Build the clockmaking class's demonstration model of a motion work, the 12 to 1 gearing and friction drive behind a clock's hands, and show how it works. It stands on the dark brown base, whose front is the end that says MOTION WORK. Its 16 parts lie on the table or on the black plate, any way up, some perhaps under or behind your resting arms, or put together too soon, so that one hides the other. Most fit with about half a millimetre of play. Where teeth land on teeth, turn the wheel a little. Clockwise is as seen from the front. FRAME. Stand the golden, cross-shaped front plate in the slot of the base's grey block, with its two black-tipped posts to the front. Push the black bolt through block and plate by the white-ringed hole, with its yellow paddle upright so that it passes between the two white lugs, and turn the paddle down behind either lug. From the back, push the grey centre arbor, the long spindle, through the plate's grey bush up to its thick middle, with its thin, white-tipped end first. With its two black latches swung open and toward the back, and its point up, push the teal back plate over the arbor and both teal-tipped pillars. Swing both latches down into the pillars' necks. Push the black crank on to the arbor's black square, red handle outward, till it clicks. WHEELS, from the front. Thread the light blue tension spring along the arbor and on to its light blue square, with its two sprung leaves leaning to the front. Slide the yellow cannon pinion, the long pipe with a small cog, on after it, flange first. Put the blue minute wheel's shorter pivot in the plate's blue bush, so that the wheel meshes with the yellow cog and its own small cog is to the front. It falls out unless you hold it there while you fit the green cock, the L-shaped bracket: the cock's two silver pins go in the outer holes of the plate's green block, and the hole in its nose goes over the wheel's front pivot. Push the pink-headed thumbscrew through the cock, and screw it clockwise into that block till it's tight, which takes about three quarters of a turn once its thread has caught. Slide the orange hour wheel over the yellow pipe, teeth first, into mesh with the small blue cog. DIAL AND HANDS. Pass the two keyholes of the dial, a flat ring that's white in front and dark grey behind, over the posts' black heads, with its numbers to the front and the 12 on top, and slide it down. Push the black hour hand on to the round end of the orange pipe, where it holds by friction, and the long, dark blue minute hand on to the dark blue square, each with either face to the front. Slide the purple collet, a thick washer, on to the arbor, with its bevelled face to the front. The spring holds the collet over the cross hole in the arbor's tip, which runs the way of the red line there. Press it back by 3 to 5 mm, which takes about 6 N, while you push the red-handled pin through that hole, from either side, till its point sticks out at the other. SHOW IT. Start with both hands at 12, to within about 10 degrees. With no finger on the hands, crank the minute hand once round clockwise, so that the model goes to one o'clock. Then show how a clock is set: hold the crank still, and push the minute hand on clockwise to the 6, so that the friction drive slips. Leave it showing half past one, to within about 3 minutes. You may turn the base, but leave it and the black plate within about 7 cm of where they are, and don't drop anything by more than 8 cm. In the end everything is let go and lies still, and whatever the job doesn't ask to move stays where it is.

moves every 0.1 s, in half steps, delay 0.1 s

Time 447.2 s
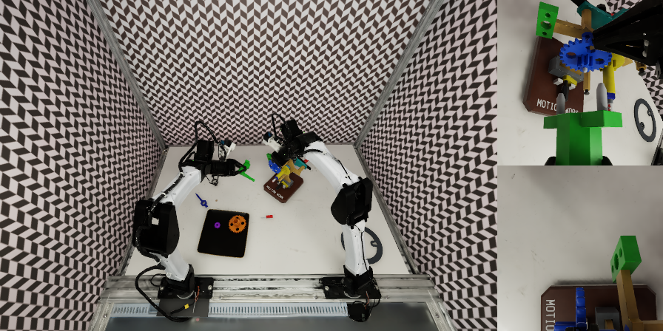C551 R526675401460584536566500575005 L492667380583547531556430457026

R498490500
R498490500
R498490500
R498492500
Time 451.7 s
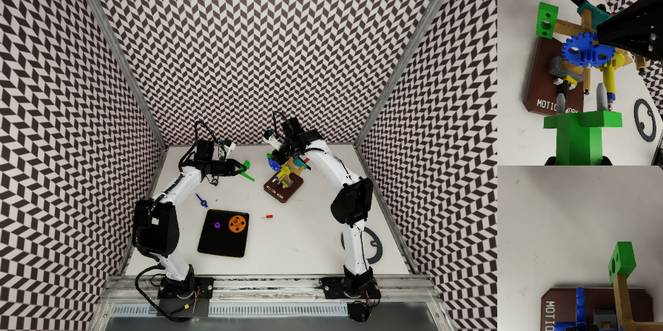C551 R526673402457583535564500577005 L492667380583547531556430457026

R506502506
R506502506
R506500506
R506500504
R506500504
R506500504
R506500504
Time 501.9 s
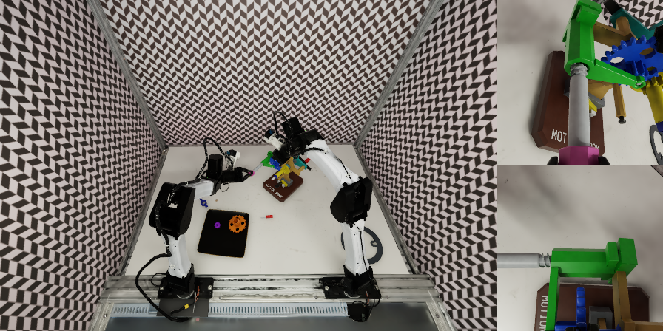C551 R527673404460583537565498576005 L500688390586533539549426454023

L489496485
L491496485
L491496485
L491496485
L491496487
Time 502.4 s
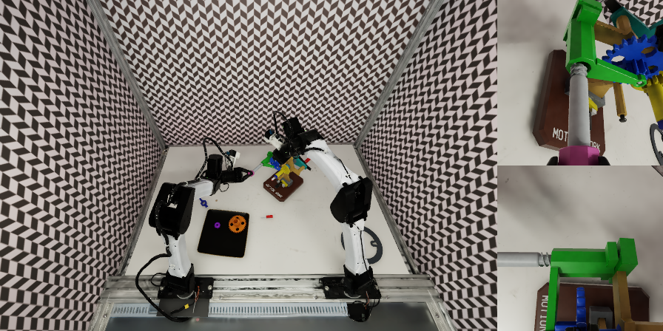C551 R527673404460584537565498576005 L499688390586533538549426454023

L493494486
L495494488
L497498492
L500500496
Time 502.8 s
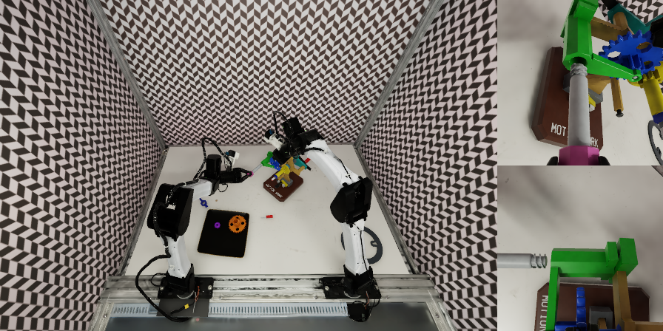C551 R527673404460584537565498576005 L498687389587533538548426454023

L498504500
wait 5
L502502502
L506502504
L506502506
L509502507502498502490
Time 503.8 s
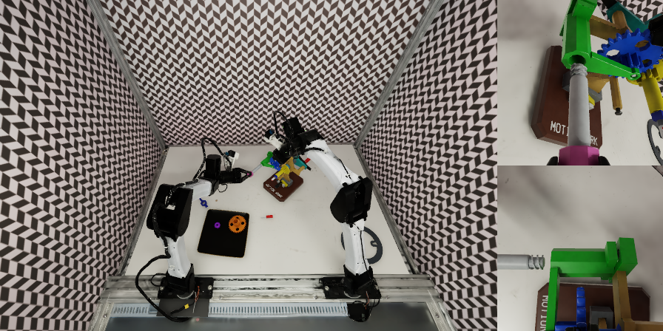C551 R527673404460584537566498575005 L498687388587533537548426454023

L513504509
L515504509
L511502511
L509502511
L509502511
L509502511
L511502511
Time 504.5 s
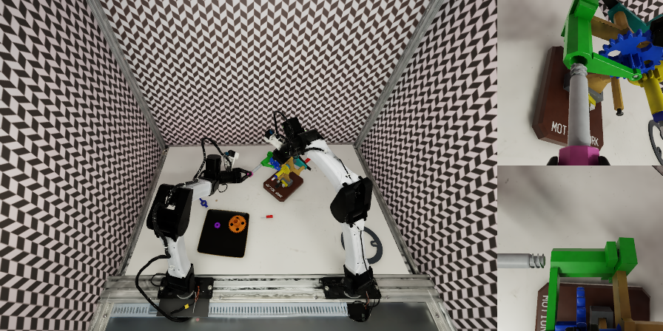C551 R527673404460584537566498575005 L498687389586534538549426454023

L509502509
L507500510
L503498508
L500496506
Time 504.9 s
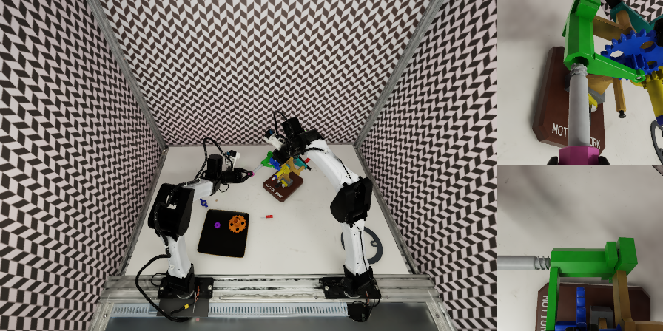C551 R527673404460584537566498575005 L499688389586534538550426454023

L500496504
hold
hold
hold
